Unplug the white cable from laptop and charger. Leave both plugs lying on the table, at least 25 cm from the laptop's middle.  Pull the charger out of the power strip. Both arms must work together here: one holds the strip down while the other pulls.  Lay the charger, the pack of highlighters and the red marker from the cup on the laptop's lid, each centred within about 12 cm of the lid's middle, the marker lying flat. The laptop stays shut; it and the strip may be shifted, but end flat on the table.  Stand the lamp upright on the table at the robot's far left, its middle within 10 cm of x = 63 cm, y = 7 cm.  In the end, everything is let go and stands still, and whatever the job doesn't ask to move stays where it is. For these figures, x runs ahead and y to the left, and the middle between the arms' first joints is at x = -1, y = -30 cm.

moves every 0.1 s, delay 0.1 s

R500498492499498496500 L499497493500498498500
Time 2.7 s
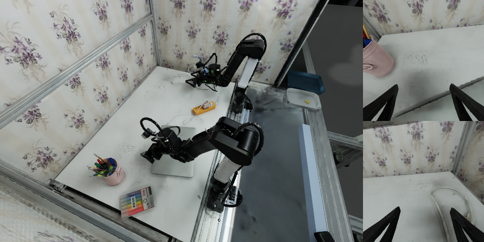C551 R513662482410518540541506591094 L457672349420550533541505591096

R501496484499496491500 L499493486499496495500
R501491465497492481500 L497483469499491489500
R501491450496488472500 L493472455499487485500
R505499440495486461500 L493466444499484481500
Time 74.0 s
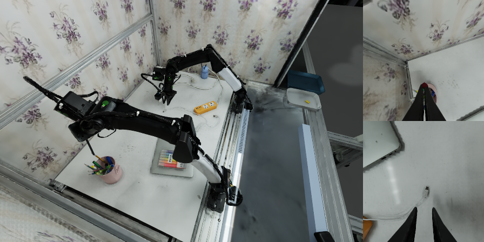C551 R474680433483594470415501552029 L406621337433569528556522580006

L500503501
L499504500
L499504500
L500504500
L500504501
L500504501
L500504501
L500503500
L500503500
L499503500
L500503501
L500503501
L500503501
L500503500
R506499506501505502540 L509503503500498497500
R512498512501510504540 L518502507500496495500
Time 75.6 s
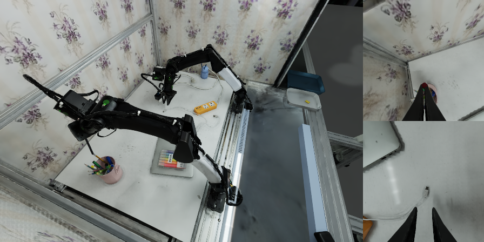C551 R474680433482594470415501552047 L406621337433569528556522580006

R525494524502522508540 L538502513500493491500
R527481536504532515526 L558497519500489488500
R524471547506540522517 L572488521500486487500
R517469552507544526500 L576483519501483487500
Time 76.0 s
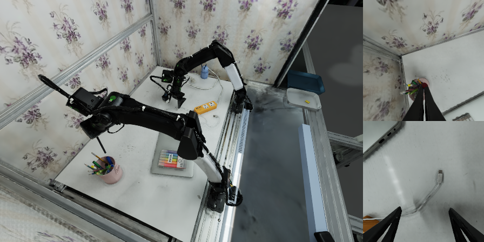C551 R490684440477594476429500570093 L418625345441577524555516582006

R515474553507546527500 L573496514500481486500
R518478554507547525500 L570514509499480483500
R520479555507548524500 L566534507498479481500
R522477556507549525500 L562543506498479481500
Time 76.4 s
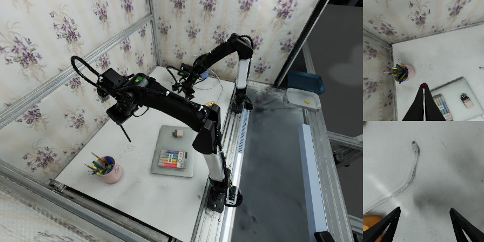C551 R502681454455589497465486593093 L440625354451585518547508588006

R524476557507549525500 L560546506498479483500
R527476558507549525500 L557543506498478485500
R529476559508549525500 L556540508499478486500
R532477559508550524500 L554540509499478487500
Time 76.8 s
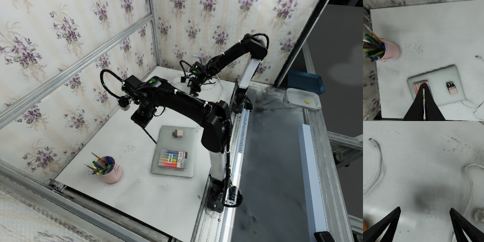C551 R514679468444580524511478597093 L458642360467594510535503594006

R535477559508550524500 L554541508499479487500
R538477559508550524500 L554542508499479487500
R541478559508550524500 L544541507499481487500
R543478558508550524500 L535540506499482487500
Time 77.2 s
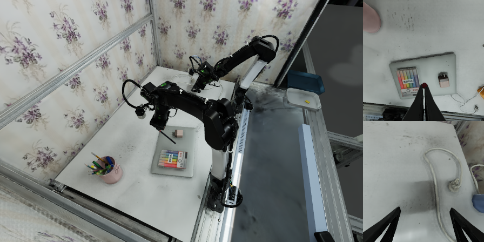C551 R527676483450569552555479581093 L476657364482598503521501598006

R545478557509550523500 L519539503499486487500
R547478555509550523500 L508545500498490485500
R545479551509546522500 L502548497497494484500
R543480546509543520500 L500546494497495484500
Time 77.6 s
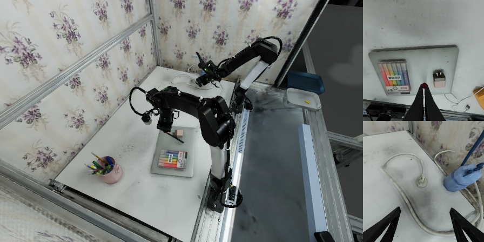C551 R540674498469560573587488547093 L479668368495600502513498599006

R534482535509534517500 L501538492497497487500
R527485526508526513500 L502533493497499490500
R517488517507517509500 L502527494497500494500
R511490511506512506500 L502524493497500496500
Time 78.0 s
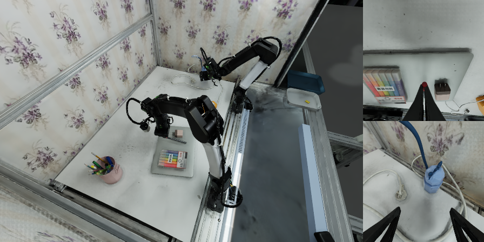C551 R548672506482555582597497523093 L477678368503600502510498599006

R507491507506508504500 L503523492497499497500
R506491506506507503500 L504522491497499497500
R506490506506506503500 L504520490497499497500
R506491506505506503500 L505517490496499497500
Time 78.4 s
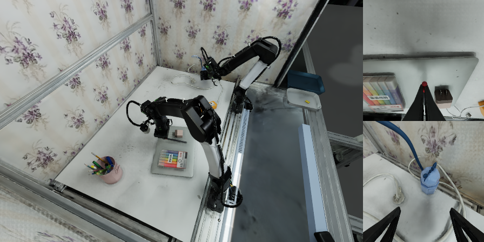C551 R548672507484554583598499520093 L476682369503600503511496599006

R505492505504505502500 L505515489496499497500
R504495503503503502500 L506514489496499497500
R502496502 L506513488495499497500
R501498501 L506513488495499497500
